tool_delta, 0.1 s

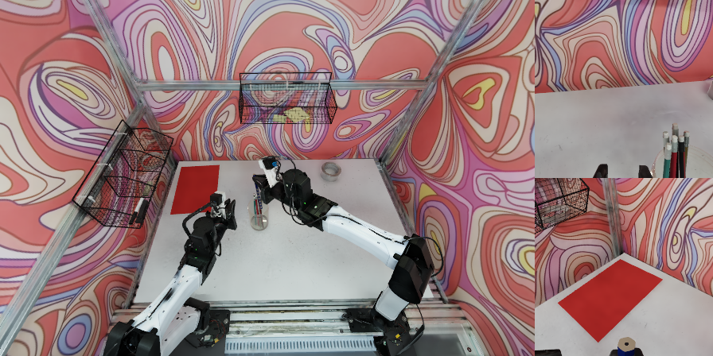R -41 583 462, -73 22 65, 68 10 73, 7. L -137 677 426, 28 13 95, 96 -10 -26, 16. Camera 904, -1 78 62, 100 1 0

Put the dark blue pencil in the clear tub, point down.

R502503520501510499493 L500500500500500500499
